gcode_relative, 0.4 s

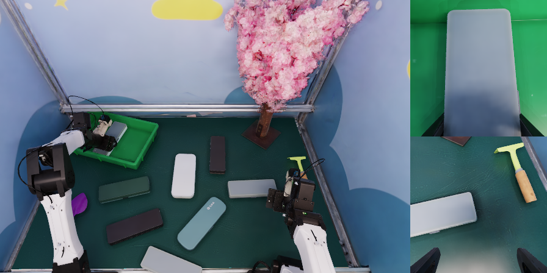R 253 -357 101, 65 -14 -75, -20 -98 0, 92. L 566 369 25, 55 -17 -81, -30 -95 0, 68. Camera -132 -54 891, 65 -2 -76, -1 -100 2

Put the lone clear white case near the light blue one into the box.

T2 G91 G1 X-0.2 Y-0.2 Z-0.1 A-0.3 B0.2 C0.0 S79.0
